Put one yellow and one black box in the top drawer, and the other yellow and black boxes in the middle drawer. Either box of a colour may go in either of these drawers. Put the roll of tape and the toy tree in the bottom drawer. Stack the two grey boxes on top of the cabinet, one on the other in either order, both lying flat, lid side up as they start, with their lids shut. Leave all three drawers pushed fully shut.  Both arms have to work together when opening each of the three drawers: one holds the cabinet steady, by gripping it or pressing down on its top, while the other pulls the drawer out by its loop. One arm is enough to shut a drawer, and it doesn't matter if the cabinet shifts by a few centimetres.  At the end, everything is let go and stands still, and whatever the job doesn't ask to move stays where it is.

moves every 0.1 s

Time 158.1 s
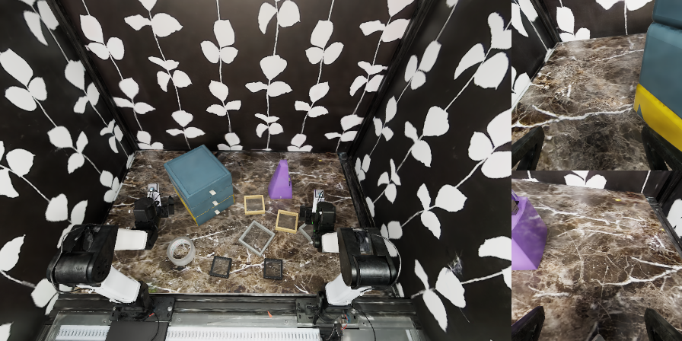C551 R570708376512551585599491492095 L404702380478540589597518516096

R488497494498501500500 L498499488493505498500
R475493488496502500500 L495499477485510495500
R455484484497498501493 L491486465481510493494
R445478482498494501493 L492479458479509491494
R440476481498492502488 L504465462479506491474
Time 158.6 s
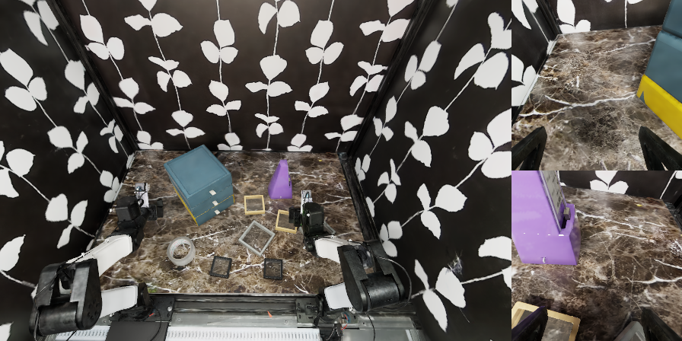C551 R554703371504552585600491501087 L399693371484550585599513511085

R437475482498490502492 L513456465480503491477
R434472485498489502488 L523456479481500493466
R433471486498489502491 L528460490482498494477
R432476486497489501487 L534467501484497496472
R431479485497488500491 L534467507488496497483
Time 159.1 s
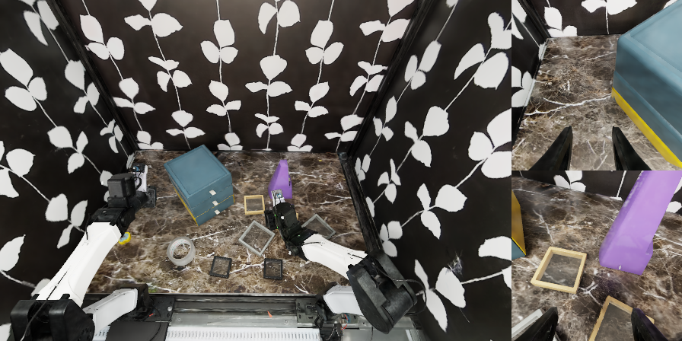C551 R523692365482553583597494525068 L411670370492561578600508504035

R430479485497487500488 L536469509491496498479
R429479484497486501492 L535468511494496498487
R427475483497485502488 L535474513494497498484
R425473483497484502491 L536478515494499497490
R427472485498485503488 L535488517493501496492
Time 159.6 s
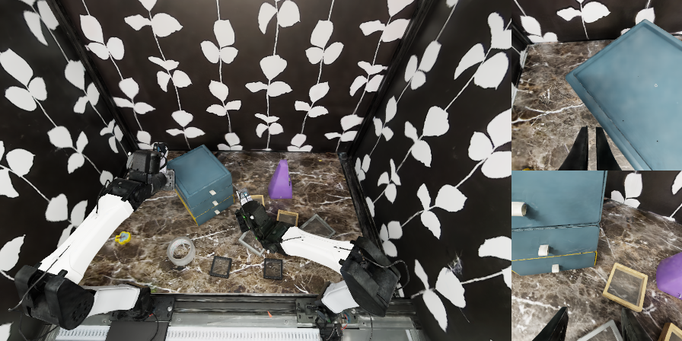C551 R492682358462554575588496547049 L430659378497567574600505499006

R430473487499486503492 L536496518492503495500
R443478493499489503492 L527505519494503495495
R452481500500492502495 L522510520496503495500
R471486509500496502500 L515514516497502496500
R482490514501499502500 L513512515500502496500
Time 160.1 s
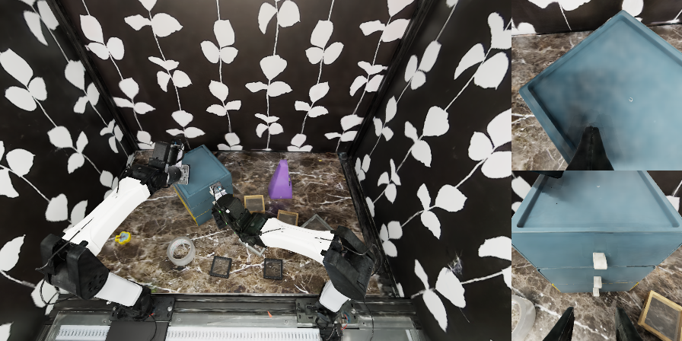C551 R472675358451552570582499557039 L439665385502574567600502495000

R492494510 L508509511502501497500
R495495506 L506510508502500498500
R496494505 L503512503
R496493505 L502510501
R496493505 L501508500
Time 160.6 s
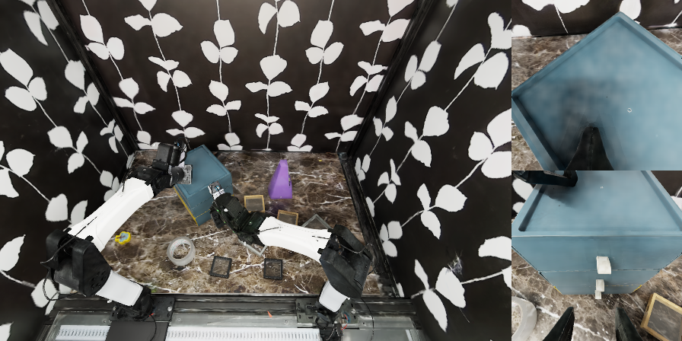C551 R471675358451552570582500558039 L440667387503572569600501494000

R497493505 L501509497
R497495504 L500509496496500500500
R499497503 L500509495496500500500
L500508495496500500500
L499508495496500500500
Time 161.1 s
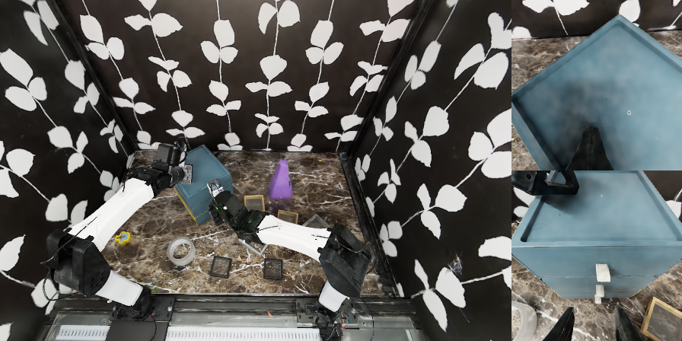C551 R470673359450551570582500558039 L440667388504571570600500495000

L499508495496500500500
L499508495496500501500
L500508495496500501500
L500508495496500501500
L499508496497500501500
L500507496
R493503510500497500500 L500507496
R486505520500494501500 L500506497
R486508524500495500500 L500506497
R487508520500496500500 L500506497
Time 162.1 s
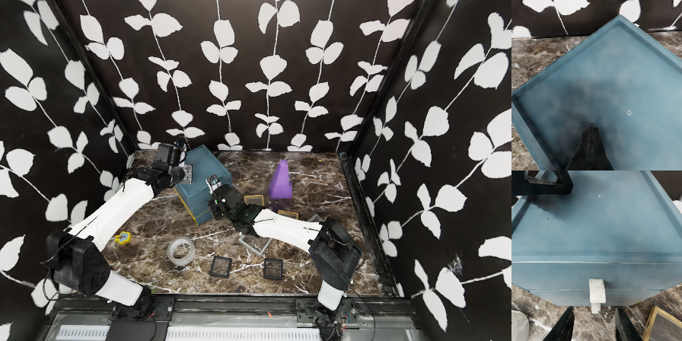C551 R468677366450553569580499560039 L440667388503571570600500495000

R489503513500497500500 L500506497
R489498511 L500506497
R492497510501500501500 L500506497
R494498508 L500506497
R497498504501501500484 L500506497
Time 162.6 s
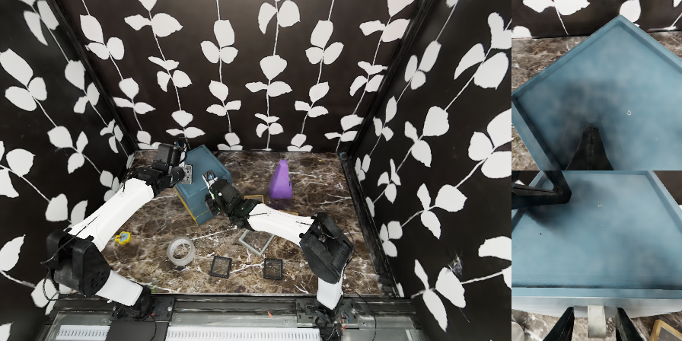C551 R464676370448552568579500561036 L440667388503571570600500495000

R500497501501501501484 L500506497
R502497500501501500468 L500506497
R502498500501501500476 L500506497
R500497499500501501487 L500506497
R500497499500501501487 L500506497
R500497499501501501487 L500506497
R502495497 L500506497
R505492496502502502490 L500506497
R511492490502503502490 L500506497
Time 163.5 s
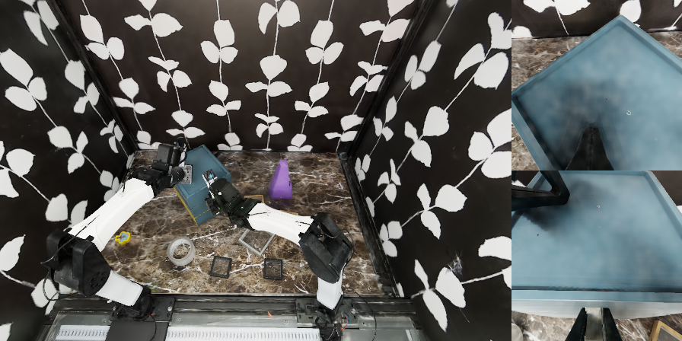C551 R464676370448552568580499561014 L440667388503571570600500495000

R517492483503503503490 L500506497
R527494472502504502490 L500506497
R533496466502505502490 L500506497
R539499459501506501490 L500506497
R544503454500506499490 L500506497
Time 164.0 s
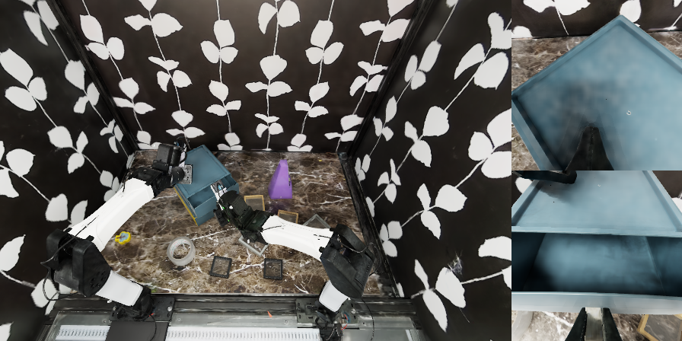C551 R474676358448552568579499561014 L440667388503571570600500495000

R544504455500506499490 L500506497
R543505458500506498490 L500506497
R537505465500505498490 L500506497
R533505470500505498490 L500506497
R525501479501504499490 L500506497
